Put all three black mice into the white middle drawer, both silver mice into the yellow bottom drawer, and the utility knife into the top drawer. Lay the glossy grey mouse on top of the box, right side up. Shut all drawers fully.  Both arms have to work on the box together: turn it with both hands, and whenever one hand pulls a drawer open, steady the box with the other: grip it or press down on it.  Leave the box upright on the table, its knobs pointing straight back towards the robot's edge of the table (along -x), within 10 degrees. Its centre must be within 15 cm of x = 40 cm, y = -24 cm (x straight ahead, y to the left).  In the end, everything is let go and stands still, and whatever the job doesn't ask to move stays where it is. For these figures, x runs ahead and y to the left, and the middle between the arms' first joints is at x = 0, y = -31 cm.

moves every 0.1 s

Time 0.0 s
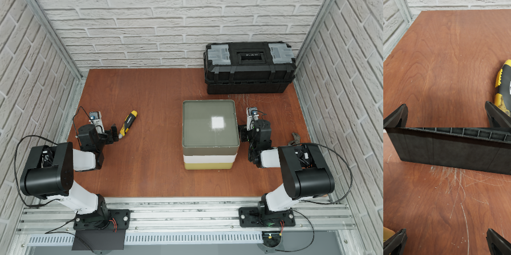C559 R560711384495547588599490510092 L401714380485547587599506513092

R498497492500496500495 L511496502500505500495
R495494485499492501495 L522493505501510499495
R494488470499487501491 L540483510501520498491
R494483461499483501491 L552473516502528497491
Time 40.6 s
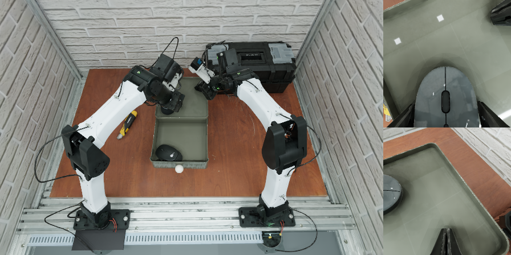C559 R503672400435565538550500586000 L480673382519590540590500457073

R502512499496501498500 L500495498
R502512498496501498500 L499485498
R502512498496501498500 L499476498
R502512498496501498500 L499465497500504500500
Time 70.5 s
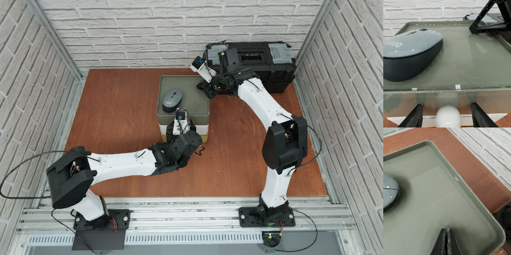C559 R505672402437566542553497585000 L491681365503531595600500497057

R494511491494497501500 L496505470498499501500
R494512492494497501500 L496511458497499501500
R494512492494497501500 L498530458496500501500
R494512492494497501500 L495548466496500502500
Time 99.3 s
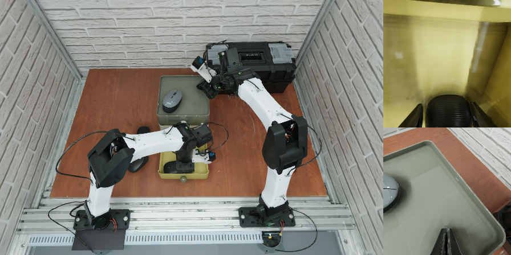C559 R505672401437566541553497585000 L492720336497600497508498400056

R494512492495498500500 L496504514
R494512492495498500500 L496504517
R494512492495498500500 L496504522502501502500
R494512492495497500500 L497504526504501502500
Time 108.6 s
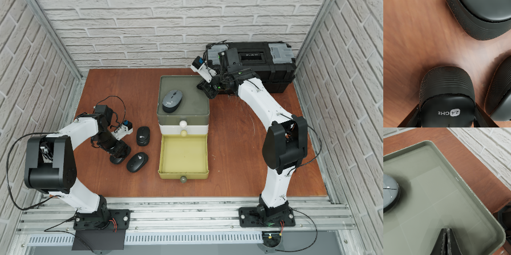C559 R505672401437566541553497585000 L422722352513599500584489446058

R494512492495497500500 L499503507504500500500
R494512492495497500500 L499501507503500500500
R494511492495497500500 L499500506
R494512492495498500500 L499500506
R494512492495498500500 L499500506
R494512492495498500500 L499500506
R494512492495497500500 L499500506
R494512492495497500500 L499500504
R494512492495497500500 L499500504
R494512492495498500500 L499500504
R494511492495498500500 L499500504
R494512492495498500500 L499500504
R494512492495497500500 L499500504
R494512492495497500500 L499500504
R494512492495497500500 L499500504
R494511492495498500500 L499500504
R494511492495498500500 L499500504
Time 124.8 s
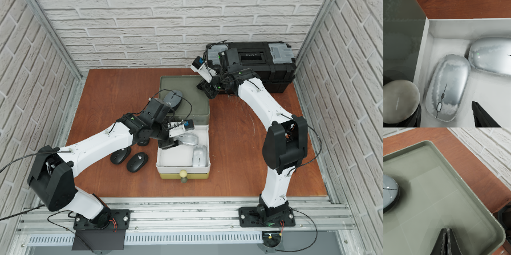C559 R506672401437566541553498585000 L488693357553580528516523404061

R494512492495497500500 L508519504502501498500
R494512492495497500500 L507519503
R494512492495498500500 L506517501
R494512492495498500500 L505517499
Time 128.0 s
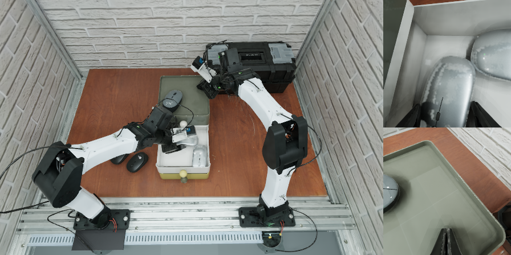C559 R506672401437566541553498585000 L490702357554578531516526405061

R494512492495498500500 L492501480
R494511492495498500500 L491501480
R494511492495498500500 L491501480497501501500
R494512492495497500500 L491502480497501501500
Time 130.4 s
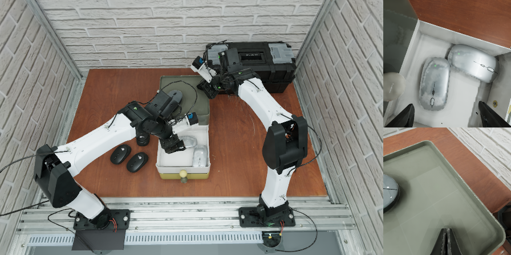C559 R506672401437566541553498585000 L489684348546588513531498405077

R494512492495498500500 L502493501
R494511492495498500500 L502494501
R494512492495498500500 L502496501
R494512492495497500500 L501498501
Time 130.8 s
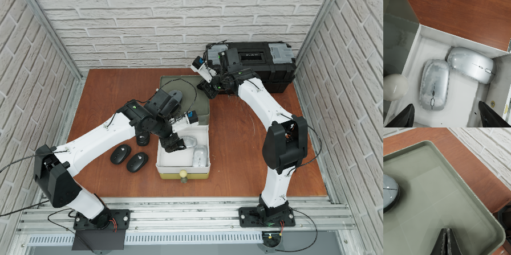C559 R506672401437566541553498585000 L489683348547587513531497405077

R494512492495497500500
R494512492495497500500
R494512492495498500500
R494511492495498500500 L496505508508502499500
R494512492495498500500 L493511515515504497500
R494512492495497500500 L494521515515504497500
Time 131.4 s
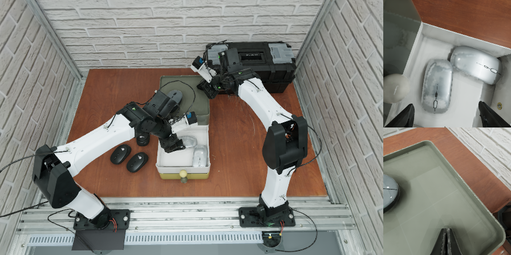C559 R506672401437566541553498585000 L488687349548587515530500405077

R494512492495497500500 L498521513513504497500
R494511492495497500500 L506517513512503497500
R494512492495498500500 L508517512510502497500
R494512492495498500500 L507519510508501498500
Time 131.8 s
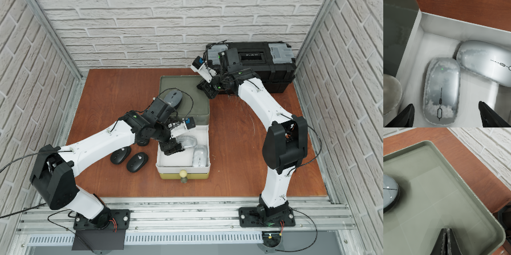C559 R506672401437566541553498585000 L488693351550584519528505404077

R494512492495498500500 L506521509506501499500
R494511492495497500500 L506522508505500500500
R494512492495497500500 L505522506504500501500
R494511492495497500500 L504519505504500501500
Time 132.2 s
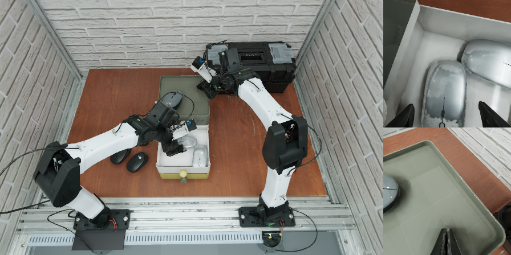C559 R506672401437566541553498585000 L490698353551583521528507404077

R494511492495498500500 L503517504503500501500
R494511492495498500500 L501513503503500501500
R494512492495498500500 L500510502503500501500
R494512492495497500500 L499508501
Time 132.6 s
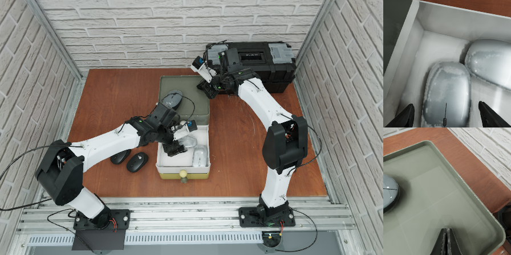C559 R506672401437566541553498585000 L490700354551583522528508404077

R494512492495497500500 L499507500
R494512492495497500500 L499507500
R494512492495498500500 L499507500
R494511492495498500500 L499506500
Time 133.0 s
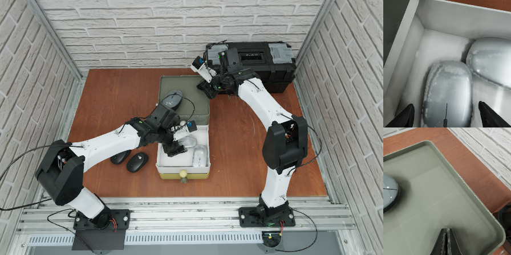C559 R506672401437566541553498585000 L490701354551583523529509405077

R494512492495498500500 L500504500
R494512492495497500500 L500502500
R494511492495497500500
R494512492495497500500
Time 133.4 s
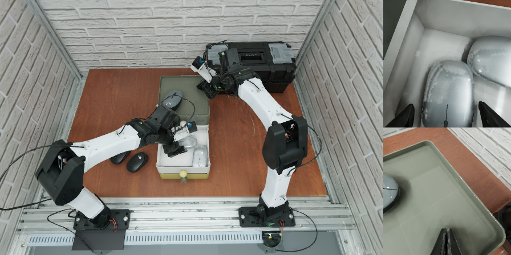C559 R506672401437566541553498585000 L490702354550583524528510405077

R494512492495498500500
R494512492495498500500
R494512492495498500500 L500501499499501500495
R494512492495497500500 L500501499499501500495
R494512492495497500500 L500500499499500500491
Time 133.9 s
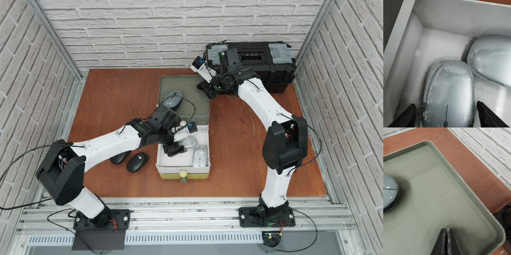C559 R506672401437566541553498585000 L490702354550583524528511405071

R494512492495497500500 L501500498499500500491
R494511492495498500500 L500499499499500500491
R494511492495498500500 L500499499499500500491
R494511492495498500500 L500499499499500500491
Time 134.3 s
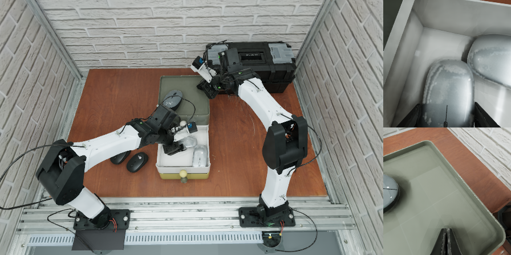C559 R506672401437566541553498585000 L490702354550583524528510404060

R494512492495497500500 L500499499499500500491
R494512492495497500500 L500499499500500500491
R494512492495497500500 L500499499500500500495
R494512492495498500500 L500499499500500500495
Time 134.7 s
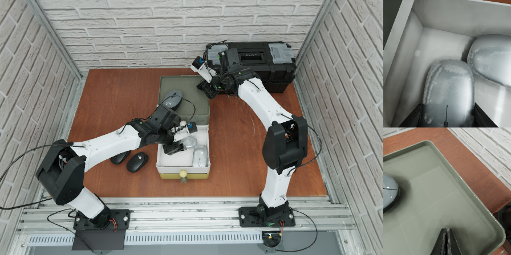C559 R506672401437566541553498585000 L490702354550583524528510404056

R494512492495498500500 L498487498500500500495
R494512492495498500500 L496476497500500500506
R494512492495497500500 L492454496
R494512493495497500500 L490433496
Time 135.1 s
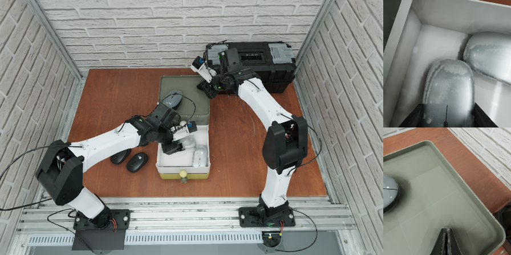C559 R506672401437566541553498585000 L489701353547586521527508404057

R494512492495497500500 L478424492503498497500
R494512492495498500500 L465427487503496497500
R494511492495498500500 L443453485501493499500
R494511492495498500500 L431472488500492500500
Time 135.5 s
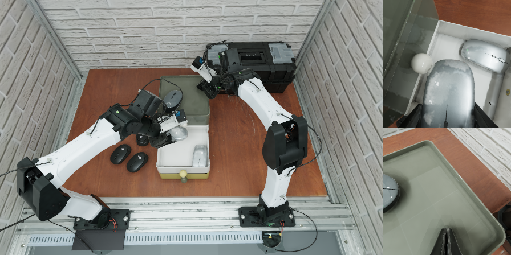C559 R506672401437566541553498585000 L478678351549583526533510406057

R494512492495497500500 L425490497500492500500
R494512493495497500500 L425504501499495501500
R494511492495497500500 L431513509499497500500
R494511492495498500500 L437515515501500499500
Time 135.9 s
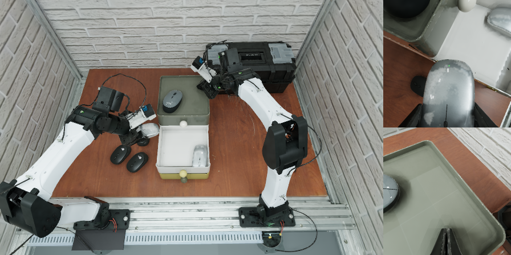C559 R506672401437566541553498585000 L452679354544584531546508412057

R494512492495498500500 L443517520502502498500
R494512492495498500500 L448519525503503498500
R494512492495497500500 L452526530503503498500
R494511492495497500500 L455530534503503499500
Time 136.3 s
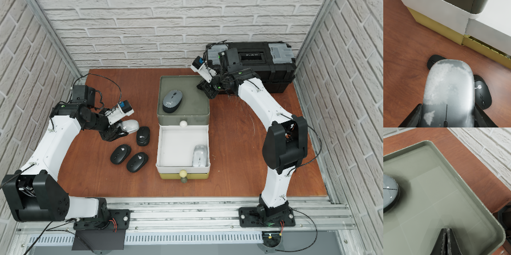C559 R506672401437566541553498585000 L434685361542585531551506414057

R494512492495497500500 L458533538505502499500
R494512492495498500500 L461534542506501499500
R494512492495498500500 L470536539507501498500
R494511492495498500500 L477538534508501499500
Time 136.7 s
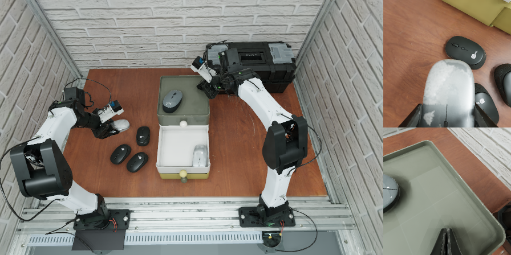C559 R506672401437566541553498585000 L418701372542586530554504416057

R494512492495497500500 L489535524509502499500
R494512492495497500500 L497535514508502499500
R494511492495497500500 L500532509506502499500
R494511492495498500500 L501529509506501499500
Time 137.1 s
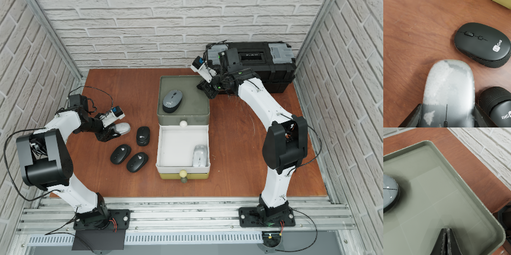C559 R506672401437566541553498585000 L417712375542585532553506415057

R494512492495498500500 L500521509506501499500
R494512492495498500500 L501515507505501498500
R494512493495497500500 L501510506505501498500
R494512492495497500500 L501509505504501498500
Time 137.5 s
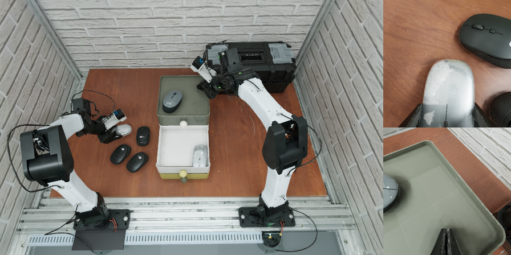C559 R506672401437566541553498585000 L416719376542584534553508415057

R494512492495497500500 L502510502503501498500
R494511492495498500500 L502511502502501498500
R494511492495498500500 L502507501
R494512492495498500500 L502504501
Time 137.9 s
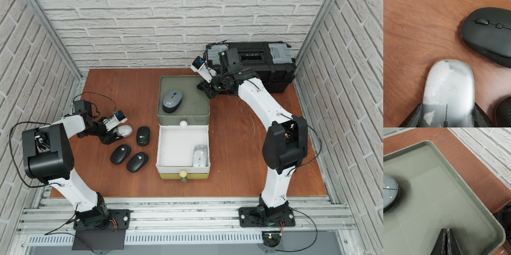C559 R506672401437566541553498585000 L416722377542584534553509415057

R494512492495497500500 L502501500
R494512492495497500500 L502501499
R494511492495497500500 L502501499
R494512492495498500500 L502501499
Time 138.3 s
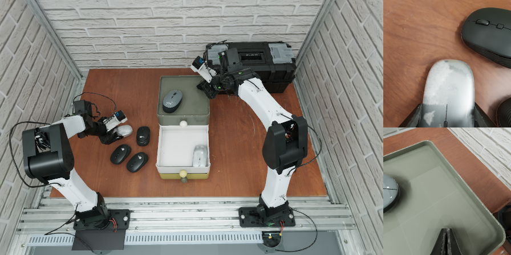C559 R506672401437566541553498585000 L416722377542584535552509415057

R494512492495498500500 L501501499
R494512492495498500500
R494512492495497500500
R494512493495497500500
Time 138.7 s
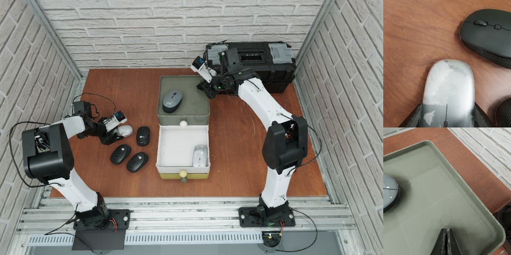C559 R506672401437566541553498585000 L417722377543583535552509415057

R494512492495497500500
R494511492495498500500
R494512492495498500500
R494512492495498500500 L500501499500500500516
R494512492495497500500 L500501500500500500516
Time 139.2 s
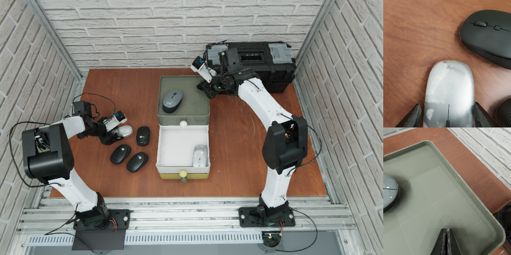C559 R506672401437566541553498585000 L417722377544583536552509415066

R494512492495497500500 L500501500500500500510
R494512492495497500500
R494512492495498500500
R494511492495498500500
R494511492495498500500 L500489499
R494512492495497500500 L500478499
R494512492495497500500 L499457500
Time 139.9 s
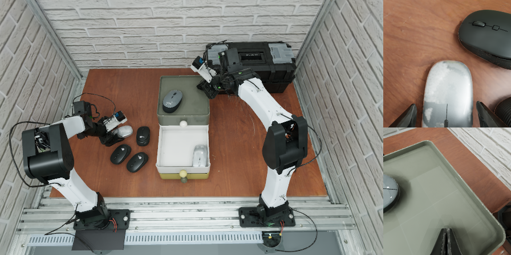C559 R506672401437566541553498585000 L417721376544583534552507415071

R494512492495497500500 L499435502
R494512492495498500500 L509424497499492501500
R494512492495498500500 L520426487495485501500
R494512492495498500500 L536440473489480500500
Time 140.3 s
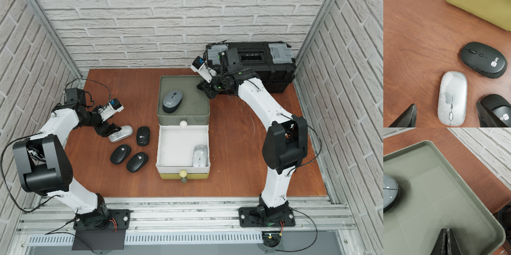C559 R506672401437566541553498585000 L420701377542582538557509418071

R494512492495497500500 L545451466485477499500
R494511492495497500500 L546459465485474500500
R494512492495497500500 L544460467487472501500
R494512492495498500500 L544462469489472502500
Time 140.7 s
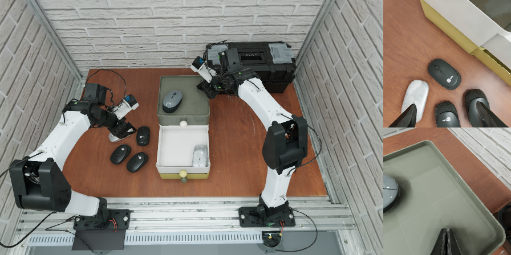C559 R506672401437566541553498585000 L440689366539587532568496427071

R494512492495498500500 L544463471491472502500
R494512492495498500500 L544467473492472502500
R494512492495497500500 L544469473493472502500
R494512492495497500500 L545472474494472502500
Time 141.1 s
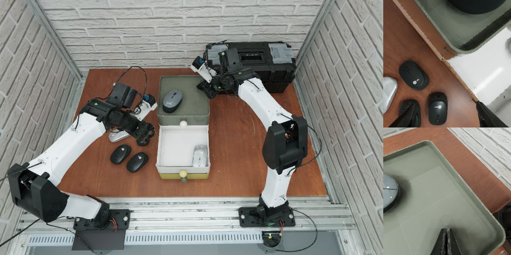C559 R506672401437566541553498585000 L460681356533590528579490439071

R494512492495497500500 L545475476494472502500
R494512492495498500500 L547483478493471503500
R494511492495498500500 L547489479493471503500
R494512492495498500500 L548493480493470503500
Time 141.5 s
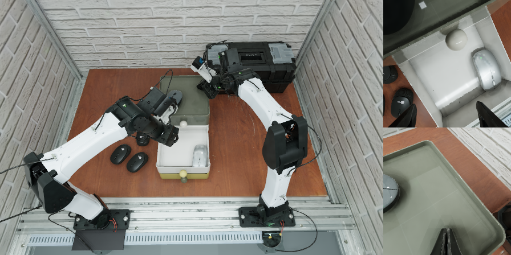C559 R506672401437566541553498585000 L480677346528593524588485454071

R494512493495497500500 L548494481494470503500
R494512492495497500500 L546500484494468502500
R494512492495497500500 L543506485494467502500
R494511492495498500500 L528511491495471502500
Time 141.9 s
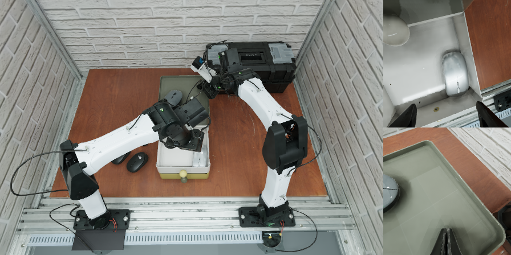C559 R506672401437566541553498585000 L500680339522596519596483477071

R494512492495498500500 L516512497497475502500
R494512492495498500500 L503505502500482502500
R494512492495497500500 L498497506503488501500
R494512493495497500500 L497491506505493501500
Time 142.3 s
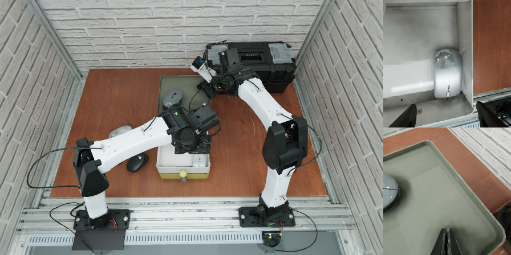C559 R506672401437566541553498585000 L503684337518597516598483492071

R494512492495497500500 L497490506506495501500
R494512492495498500500 L497490506506496501500
R494511492495498500500 L496491506506497502500
R494512492495498500500 L496492506505498502500
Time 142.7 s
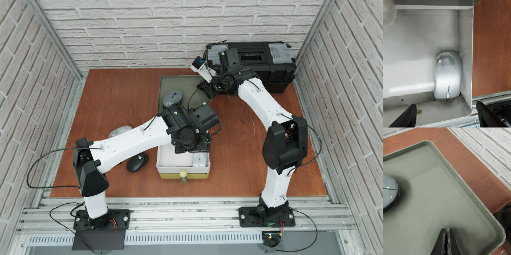C559 R506672401437566541553498585000 L503683339518597519598483495071

R494512492495497500500 L497495503504499501500
R494512492495497500500 L498497501
R494512492495497500500
R494512492495498500500
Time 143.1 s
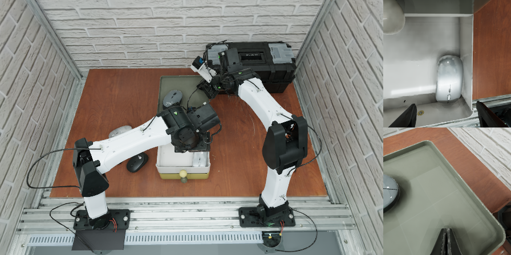C559 R506672401437566541553498585000 L502682339516596522599484495071

R494511492495498500500
R494512492495498500500
R494512492495497500500 L497498499508501499495
R494512492495497500500 L496497499517503498495
R494512492495497500500 L496496499516502498500
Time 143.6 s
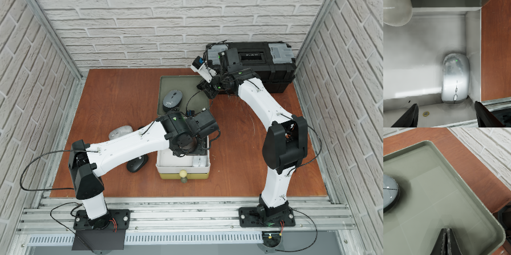C559 R506672401437566541553498585000 L500684337514595527599488492067

R494511492495498500500 L503490504513501496500
R494512492495498500500 L507490510508500495500
R494512492495498500500 L504495510505499497500
R494511492495497500500 L502497506503499498500
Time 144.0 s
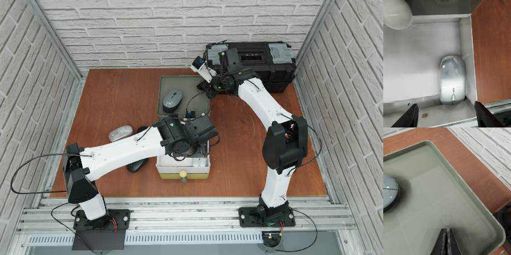C559 R506672401437566541553498585000 L501682337517592534599486490067

R494511492495497500500 L501498505
R494511492495497500500 L501499504
R494512492495498500500 L500499502
R494511492495498500500 L499499502
